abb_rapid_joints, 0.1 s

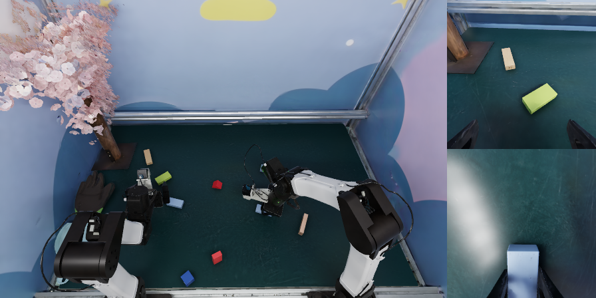R joints 28 105 66 -39 -10 -42, 300 -109 17, 7 23 -97, 95 -32 -1, 27. L joints -1 92 19 49 -6 -2, 377 314 65, 91 9 -41, 9 -100 -2, 96. Camera -112 56 876, 63 -1 -77, -1 -100 0
T_ROB_R: MoveAbsJ [28.4,104.7,65.6,-39.1,-9.8,-42.5], vmax, fine, tool0;
T_ROB_R: g_MoveTo 27.4;
T_ROB_L: MoveAbsJ [-1.0,91.9,19.3,48.6,-6.2,-2.0], vmax, fine, tool0;
T_ROB_L: g_MoveTo 96.0;

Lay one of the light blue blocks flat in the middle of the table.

T_ROB_R: MoveAbsJ [26.8,104.5,73.7,-48.7,-11.0,-50.6], vmax, fine, tool0;
T_ROB_R: g_MoveTo 0.0;
